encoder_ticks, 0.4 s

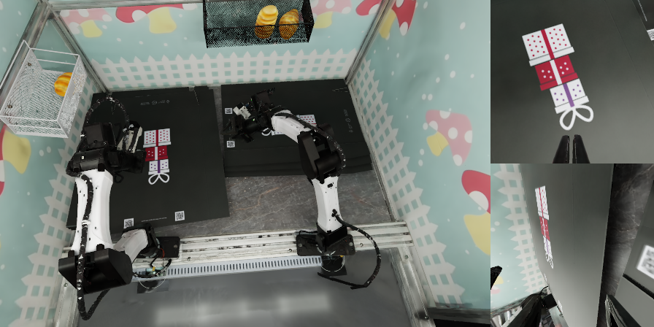R joints 25 126 94 -24 -55 37, 400 37 103, -7 86 -50, 5 -50 -87, 55. L joints 12 59 59 -61 14 23, 249 316 199, 51 -13 -85, -23 -97 1, 0. Camera -166 -7 965, 46 -2 -89, -2 -100 1
2335,3486,3112,1772,1428,2472,55,2179,2718,2724,1355,2209,2310,0

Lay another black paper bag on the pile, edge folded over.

2315,3603,3190,1846,1338,2503,56,2179,2718,2724,1355,2209,2310,0
